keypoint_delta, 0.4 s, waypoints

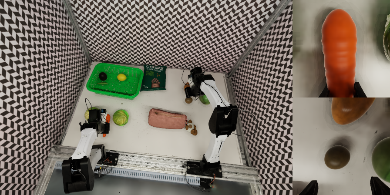R 327 871 537, 9 97 22, 98 -12 15, 67. L -246 962 337, 9 93 35, 99 -6 -8, 26. Camera 978, 2 86 51, 100 -2 0

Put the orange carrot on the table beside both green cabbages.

R500500500496500500504499501 L501500500524498499469501502
